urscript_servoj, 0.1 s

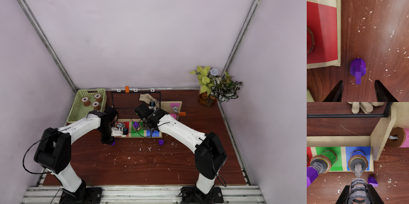R joints 46 99 84 -52 19 42, 327 -58 164, 49 0 -87, -1 -100 -1, 26. L joints -20 100 67 -56 -1 62, 286 198 61, 1 1 -100, -99 -12 -1, 49. Camera -112 -68 900, 63 0 -77, -1 -100 -1
servoj([0.8037, 1.7354, 1.4704, -0.9097, 0.3401, 0.7330]) # right
rq_move(183) # right
servoj([-0.3523, 1.7526, 1.1683, -0.9853, -0.0110, 1.0849]) # left
rq_move(121) # left

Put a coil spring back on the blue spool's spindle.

servoj([0.8037, 1.7332, 1.4696, -0.9027, 0.3536, 0.7381]) # right
rq_move(255) # right
rq_move(117) # left
